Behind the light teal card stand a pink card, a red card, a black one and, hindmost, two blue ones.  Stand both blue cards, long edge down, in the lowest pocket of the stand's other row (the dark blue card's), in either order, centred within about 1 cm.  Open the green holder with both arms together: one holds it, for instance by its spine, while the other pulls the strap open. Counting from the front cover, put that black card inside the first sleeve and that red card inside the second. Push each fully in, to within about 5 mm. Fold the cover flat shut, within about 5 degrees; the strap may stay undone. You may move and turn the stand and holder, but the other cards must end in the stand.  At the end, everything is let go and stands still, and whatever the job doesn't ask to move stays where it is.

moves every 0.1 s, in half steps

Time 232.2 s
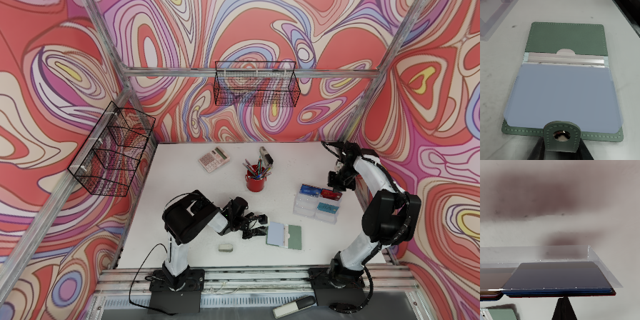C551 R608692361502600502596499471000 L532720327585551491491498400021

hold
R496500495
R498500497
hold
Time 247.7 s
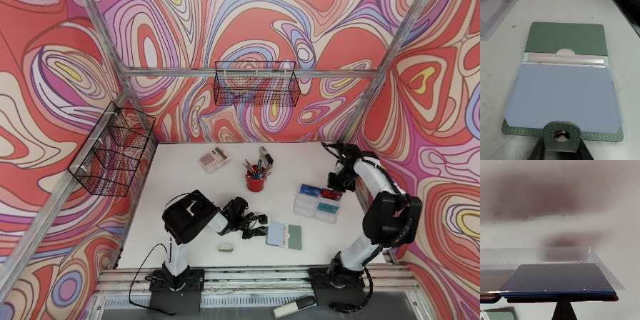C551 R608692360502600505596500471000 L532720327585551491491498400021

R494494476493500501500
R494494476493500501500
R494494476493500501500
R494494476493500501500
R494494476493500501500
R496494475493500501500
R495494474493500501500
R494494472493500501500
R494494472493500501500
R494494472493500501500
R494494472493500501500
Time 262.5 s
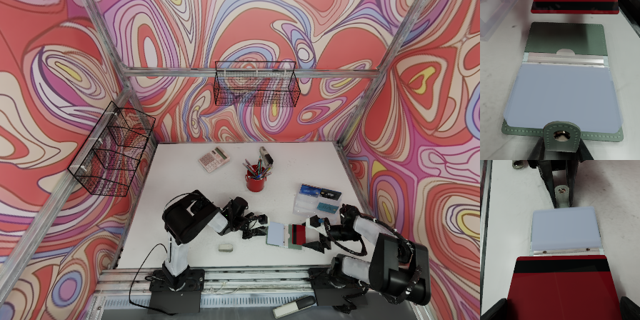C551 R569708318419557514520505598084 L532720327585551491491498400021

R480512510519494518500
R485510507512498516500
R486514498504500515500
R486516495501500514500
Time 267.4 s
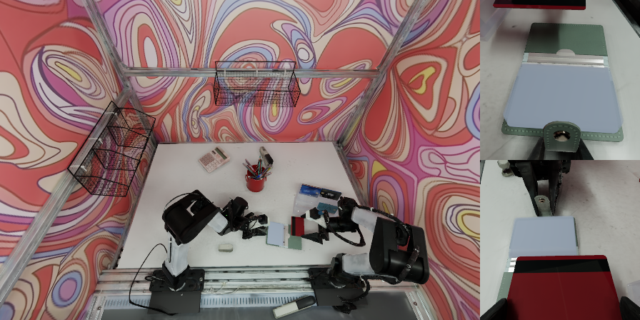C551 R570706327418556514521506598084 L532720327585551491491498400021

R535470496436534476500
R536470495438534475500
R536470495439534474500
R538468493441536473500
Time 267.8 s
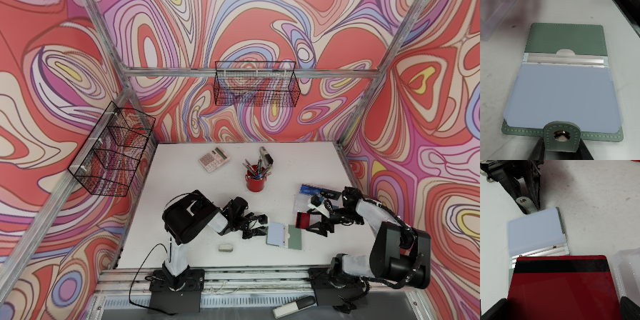C551 R575700331427567512537525590084 L532720327585551491491498400021

R538470493445538472500
R538470493448542472500
R539470495451544472500
R540470499455546472500
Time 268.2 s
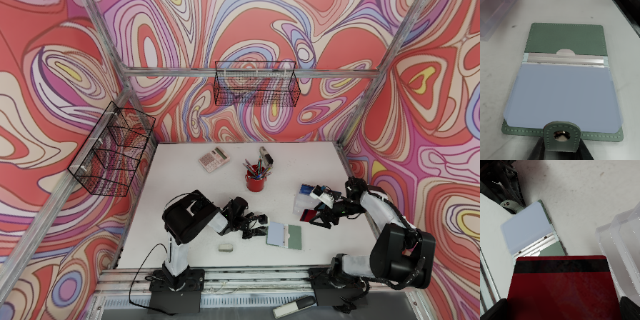C551 R580695334437577509556536575084 L532720327585551491491498400021

R541468501457546470500
R541470501458546469500
R544472501458546469500
R545476503457546470500
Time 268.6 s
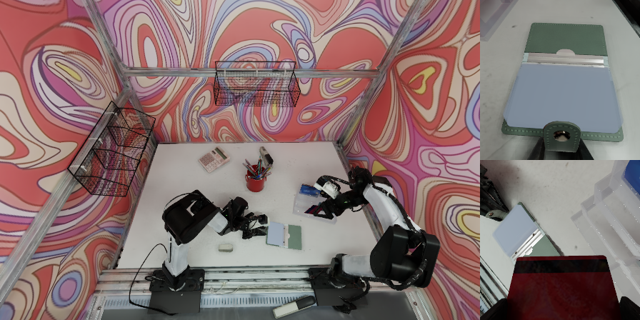C551 R585689337449586509573538556084 L532720327585551491491498400021

R547480502455546469500
R548478503455546469500
R548478503463548468500
R548476503467550467500
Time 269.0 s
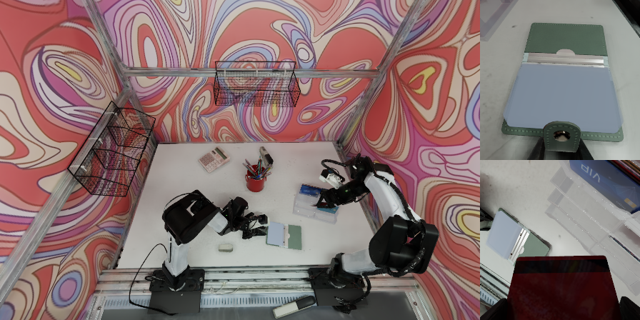C551 R590685341460591504586536536084 L532720327585551491491498400021

R550478502470552465500
R552478505471552466500
R552484508473552465500
R552488508473552465500
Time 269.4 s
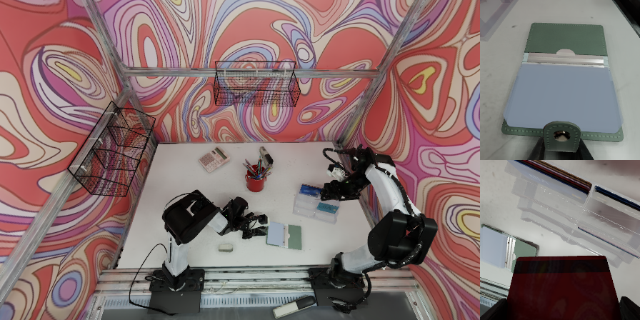C551 R596681345474597501596526509084 L532720327585551491491498400021

R538492501481538472500
R537498502482538471500
R534502501485538471500
R531502504488534474500
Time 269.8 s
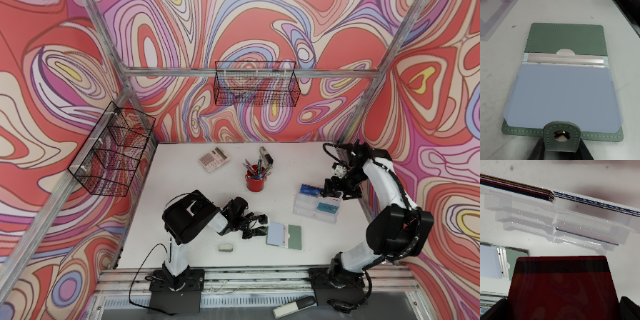C551 R600681347484599497598515491084 L532720327585551491491498400021

R526506505490530477500
R524508504493526478500
R521510507494524479500
R520512510496522478500
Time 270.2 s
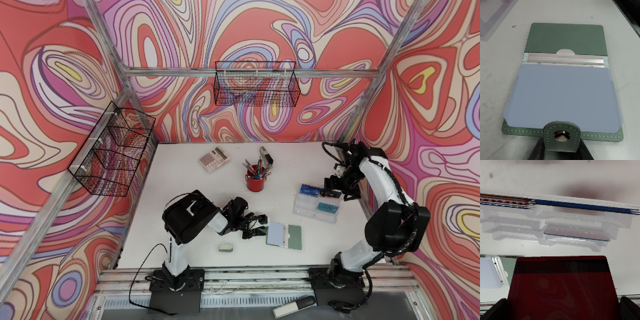C551 R601683348490599493598508480084 L532720327585551491491498400021

R521512511497522480500
R520510510498520481500
R519506508501514484500
R518502504500510487500
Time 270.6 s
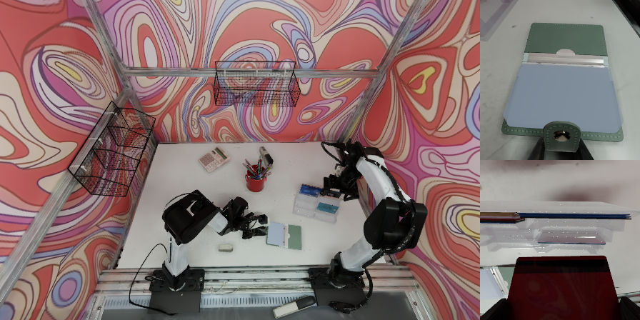C551 R601684349494600493596504473084 L532720327585551491491498400021

R516500501501506489500
R514500499500504490500
R513500500500504490500
R512500499499502493500
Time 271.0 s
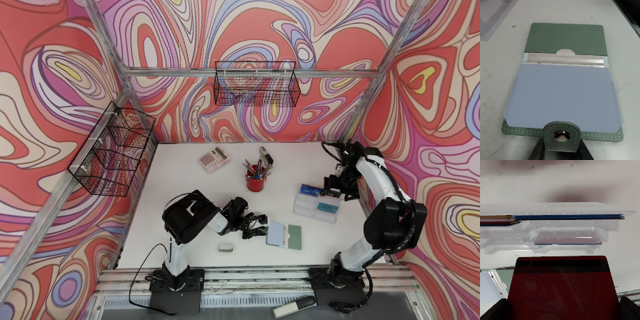C551 R602684349496600492596501471084 L532720327585551491491498400021

R507500499
R504500499
hold
hold
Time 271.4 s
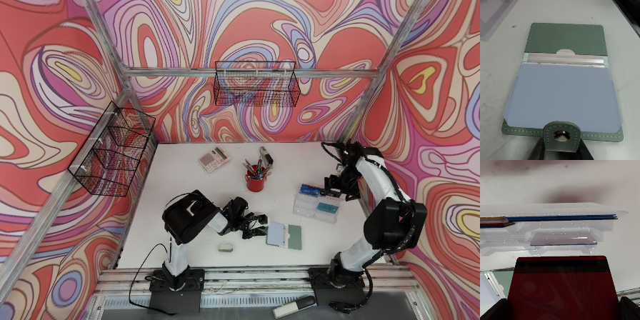C551 R603684349498600492596500471084 L532720327585551491491498400021

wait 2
R502514503496500501500
R504528505492500503500
R506540508488500504500
R506548508486500505500
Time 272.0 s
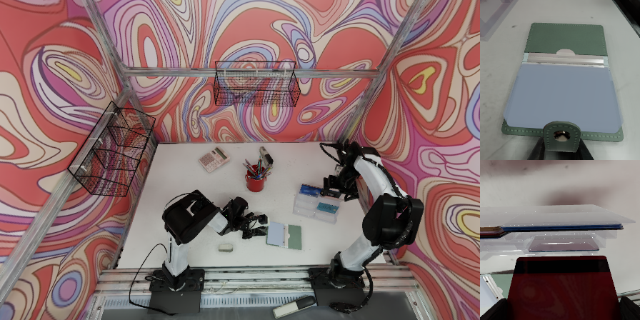C551 R603687350498599490596499471084 L532720327585551491491498400021

R506548505488500504500
R506546501492500503500
R504544499
R504544502
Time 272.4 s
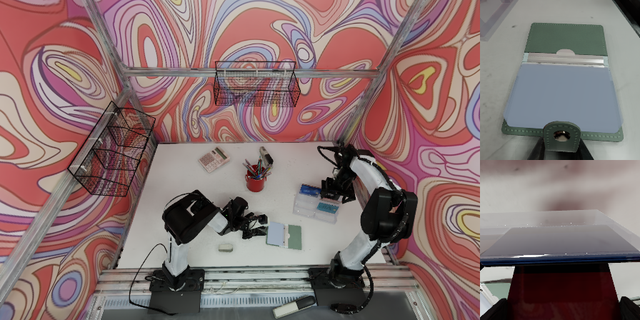C551 R604694351497599485595498470084 L532720327585551491491498400021

R504540502
R504536502
R504530502
R503528500
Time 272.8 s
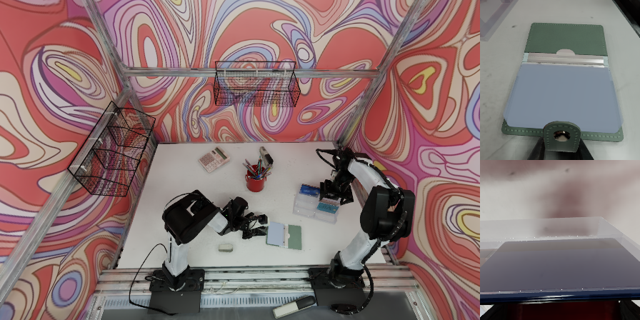C551 R604698351497599486595498470084 L532720327585551491491498400021

R504522499
R502516496
R502510496500498503514
R502508496500498503506
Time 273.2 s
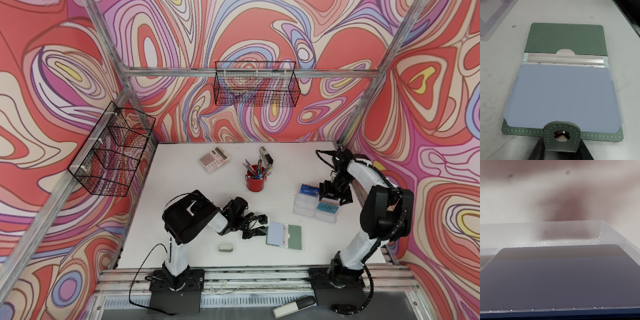C551 R604700352497599486595498470085 L532720327585551491491498400021

R502508496500498503505
R502506496
R501504494
R499502496
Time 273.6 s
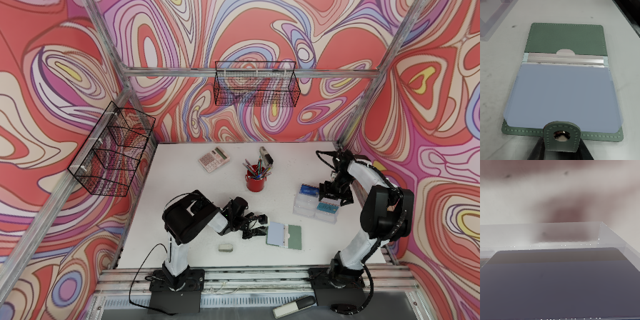C551 R604701352497599486596499471089 L532720327585551491491498400021

hold
hold
R499486498502500499500
R500470497504500499500
R499456498506500498495
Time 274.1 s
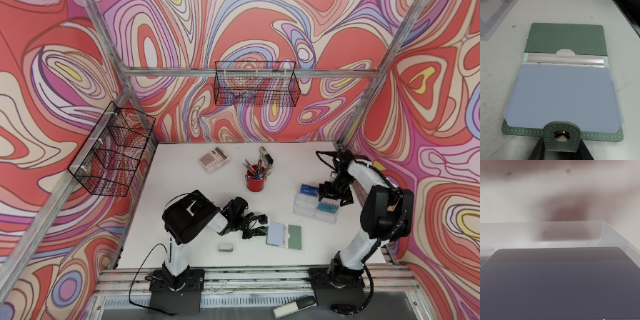C551 R604701351496599486596499471088 L532720327585551491491498400021

R500442500510500497495
R503432510516502495490
R508430517518502494490
R510440525518502494490
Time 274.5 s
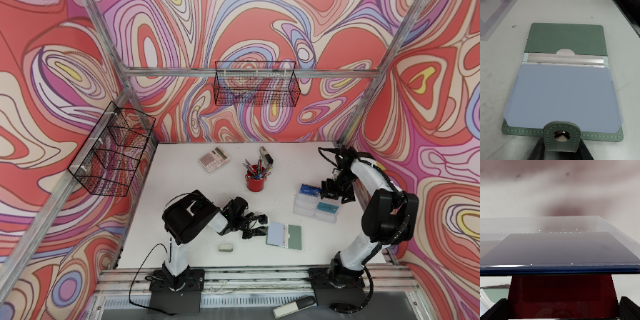C551 R604695352497599490596500471084 L532720327585551491491498400021

R512452531518502494495
R514466535518502494495
R517474538517502492495
R515480539517500492505
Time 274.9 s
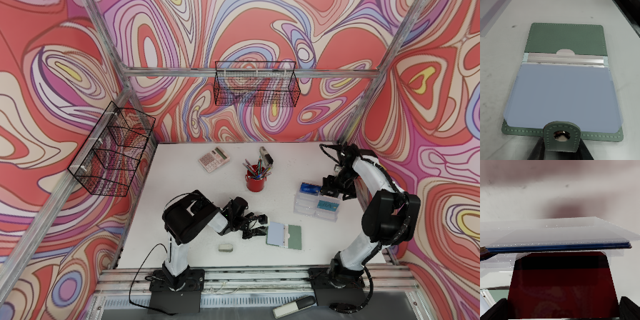C551 R605692354497600493596501471084 L532720327585551491491498400021

R515482539515500493500
R515486539515500493500
R516490541515502493500
R515492539512502493500
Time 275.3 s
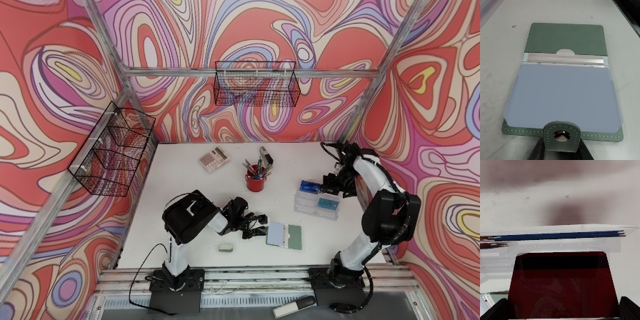C551 R606691357498600497596501471084 L532720327585551491491498400021

R514494535511502494500
R512494531511502494500
R511494527508500494500
R510496523508500494500
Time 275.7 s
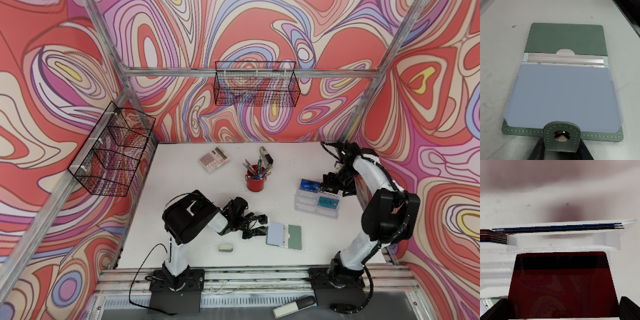C551 R606692359498600498596501471084 L532720327585551491491498400021

R510494523508500494500
R509494521508500494500
R509494518506502495500
R508494517506502495500
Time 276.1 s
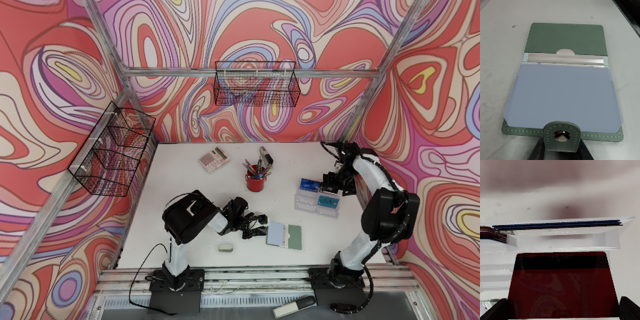C551 R606692359499600499596501471084 L532720327585551491491498400021

R507494515505502496500
R505494514
R503496508
hold
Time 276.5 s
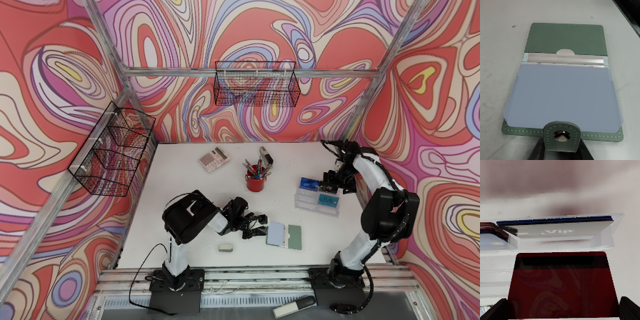C551 R607691361501600501596500471084 L532720327585551491491498400021

hold
hold
hold
hold
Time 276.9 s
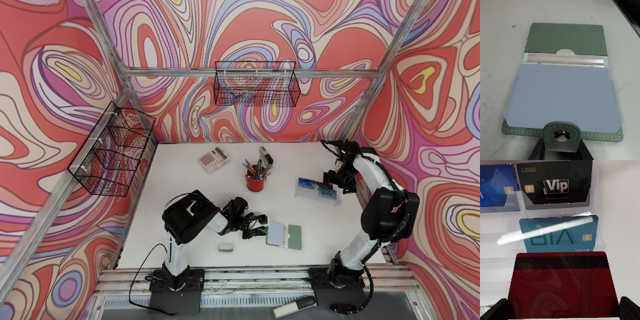C551 R607691361501600501596500471084 L532720327585551491491498400021

hold
hold
hold
hold
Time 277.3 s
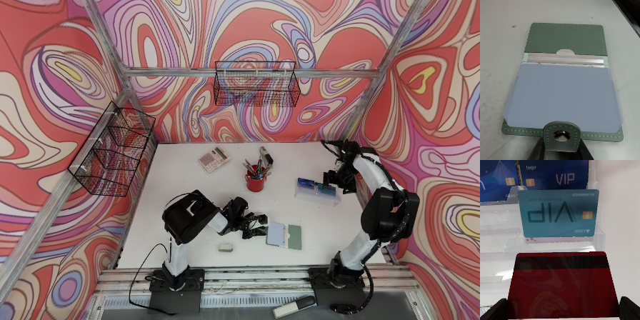C551 R607691361501600501596500471084 L532720327585551491491498400021

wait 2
R499480498
R499460498
R496450488502500499500
R490452475504500499500
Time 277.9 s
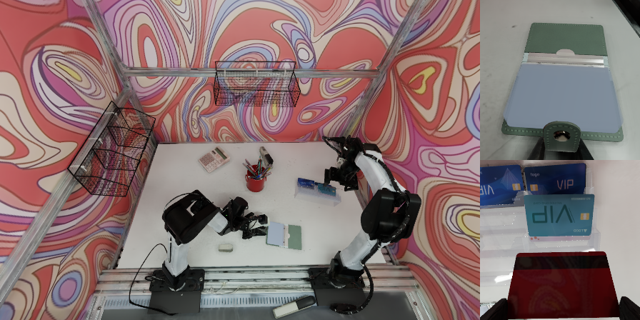C551 R608687363501600503596500471084 L532720327585551491491498400021

R477470442508498497500
R469472421516498495500
R459480418520492497500
R456486440523484500500
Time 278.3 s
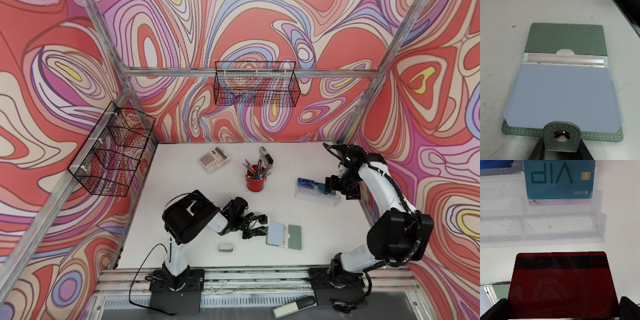C551 R603683349502600507596500472084 L532720327585551491491498400021

R456498466519472508500
R450510478515460516500
R447512483513452520500
R439510484516444523500
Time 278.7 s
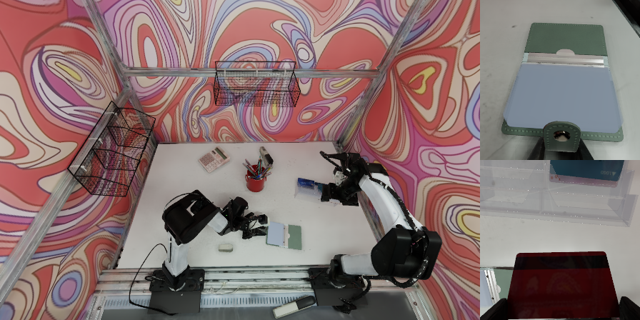C551 R599685344496599510598506483084 L532720327585551491491498400021

R437508483517442525500
R434508483517440525500
R434510483520440525500
R434512483524440527500
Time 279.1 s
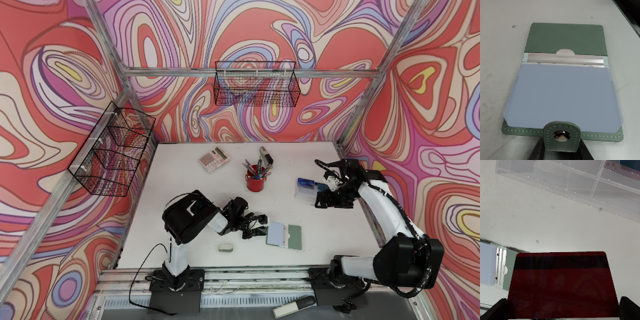C551 R590688340481597512598518510084 L532720327585551491491498400021

R435512482528440526500
R434512483532442528500
R432512484534442527500
R432512487535442529500
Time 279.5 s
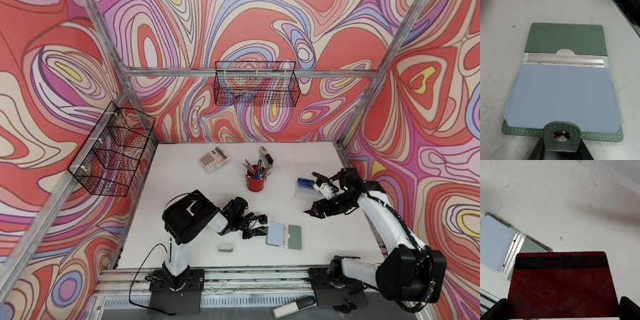C551 R583692335467593514590527534084 L532720327585551491491498400021

R432512487536442527500
R433512489538442529500
R433512486538442529500
R433512486538442529500
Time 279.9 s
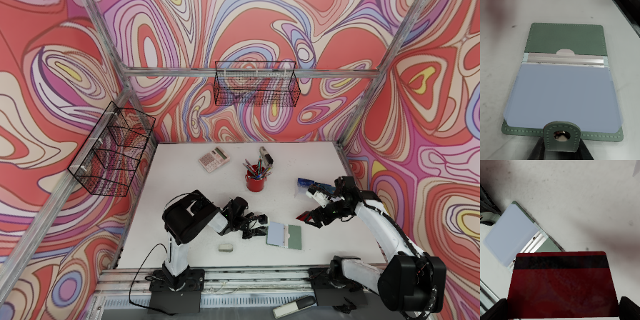C551 R576696332453587515576531557084 L532720327585551491491498400021

R433512486541444529500
R432512484542446531500
R435512485546450530500
R435510488549452530500
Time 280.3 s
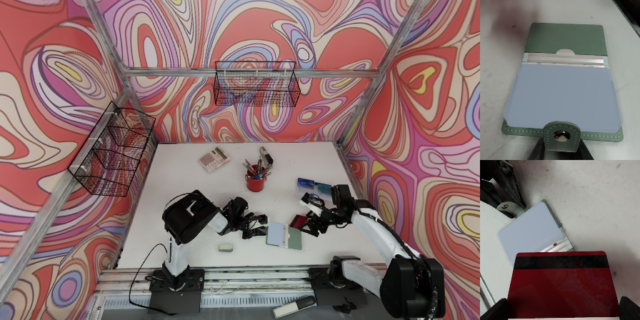C551 R569701328441579515558529576084 L532720327585551491491498400021

R436510486552454531500
R436510489555454531500
R439510489555456531500
R439508489556456533500
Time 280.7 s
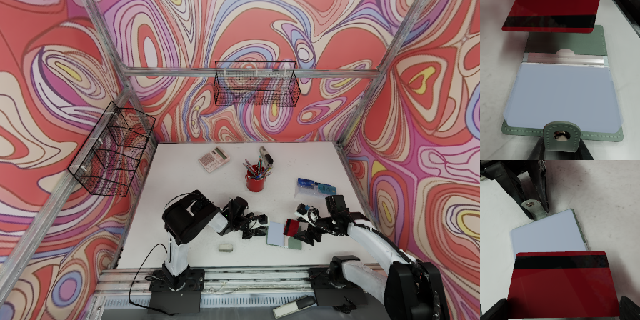C551 R562707324430570516540519590084 L532720327585551491491498400021

R441506493553458532500
R445504495553458532500
R457494500544468527500
R467496503533478520500
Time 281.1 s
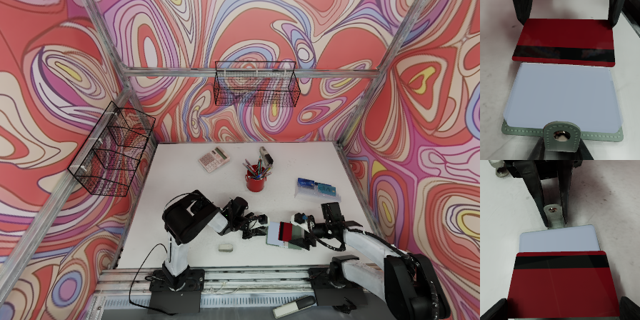C551 R557711322422560517525507596084 L532720327585551491491498400021

R471498505525484516500
R476500501517488512500
R480504498511490511500
R483502498510492513500
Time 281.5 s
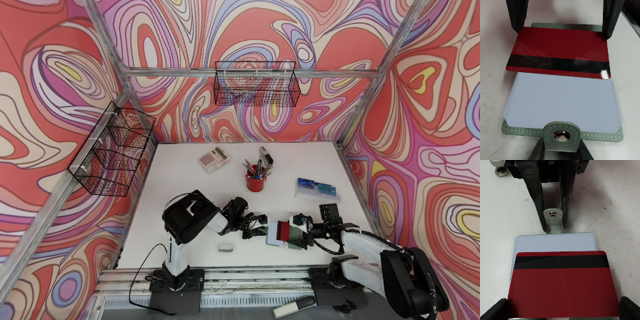C551 R555712323420557518522501597084 L532720327585551491491498400021

R484506495507492512500
R482508494506492511500
R481506495506494511500
R481506495506494511500
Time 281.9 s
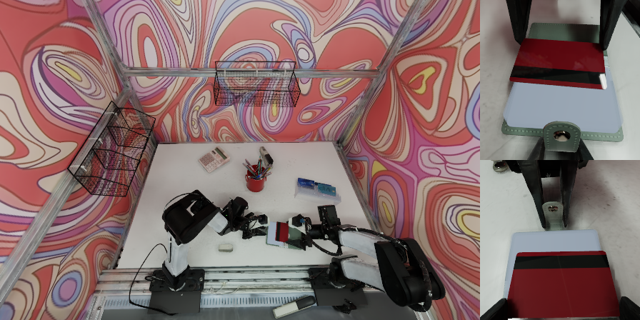C551 R554715323419557517522501598084 L532720327585551491491498400021

R484502495506494511500
R488496497507494509500
R489490496507494509500
R488490491505494509500
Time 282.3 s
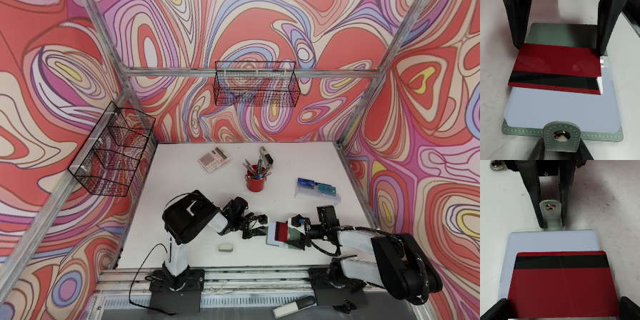C551 R554717324419556518522500598084 L532720327585551491491498400021

R489492489503494508500
R489492489503494508500
R490492490503494508500
R492492496503496508500
